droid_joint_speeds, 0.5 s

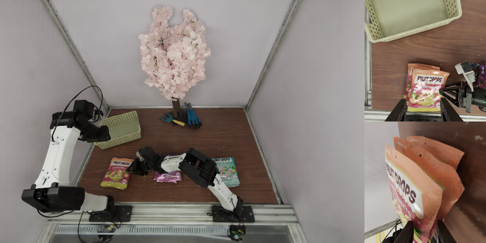R joints 62 128 79 17 -30 74, 199 242 54, -10 88 -47, 0 -47 -88, 30. L joints 5 81 97 -87 0 0, 280 329 267, 32 2 -95, 8 -100 0, 41. Camera -125 -71 871, 65 2 -76, 1 -100 -2

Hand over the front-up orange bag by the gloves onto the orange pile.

[-0.06, -0.36, 0.11, -0.49, -0.06, -0.03, 0.46, 0.00, 0.00, 0.00, 0.00, 0.00, 0.00, 0.55]
